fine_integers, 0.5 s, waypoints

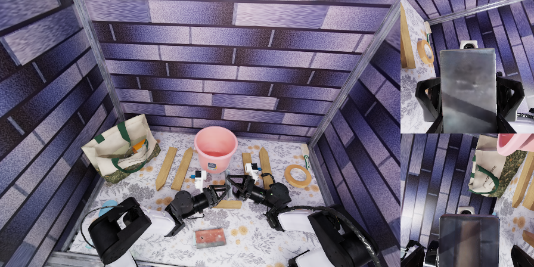R 283 -69 207, 41 91 9, 23 -1 -97, 86. L 252 -55 200, 41 -91 9, -24 -2 97, 51. Camera -115 51 885, 70 -1 -71, -1 -100 1
28274,-6857,20669,-14922,1554,-5154,8627,25192,-5496,19963,14984,1494,5299,5108

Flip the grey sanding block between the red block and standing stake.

28474,-6858,21069,-14838,1498,-5264,6264,25192,-5496,19963,14952,1461,5339,3233
